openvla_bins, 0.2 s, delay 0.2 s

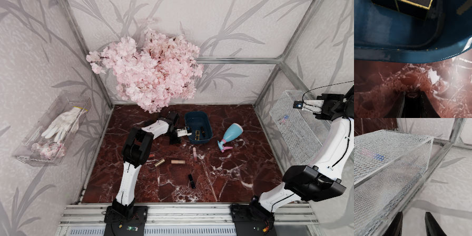R 613 -61 665, 32 -24 92, 2 -97 -26, 32. L 15 150 1004, 41 51 76, 20 76 -62, 19. Camera 889, 1 -63 -78

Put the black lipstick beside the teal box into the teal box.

95 145 122 127 119 138 90 135 118 101 137 131 127 0
